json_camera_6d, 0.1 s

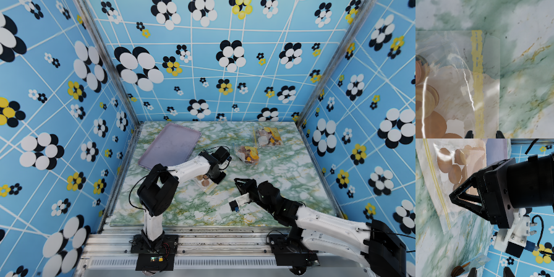R 137 201 784, -59 -31 75, -26 -80 -54, 22. L 49 208 900, 20 47 86, 71 54 -46, 19. Camera 886, -1 -63 -77
{"right": {"position": [0.137, 0.201, 0.784], "rotation": [-0.763, 0.515, -0.390, -0.264, -0.800, -0.538], "gripper": 0.022}, "left": {"position": [0.049, 0.208, 0.900], "rotation": [0.675, -0.701, 0.228, 0.710, 0.535, -0.457], "gripper": 0.019}}

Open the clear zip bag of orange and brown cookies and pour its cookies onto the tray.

{"right": {"position": [0.137, 0.201, 0.784], "rotation": [-0.764, 0.513, -0.391, -0.264, -0.801, -0.537], "gripper": 0.021}, "left": {"position": [0.048, 0.225, 0.920], "rotation": [0.676, -0.691, 0.257, 0.717, 0.534, -0.448], "gripper": 0.019}}
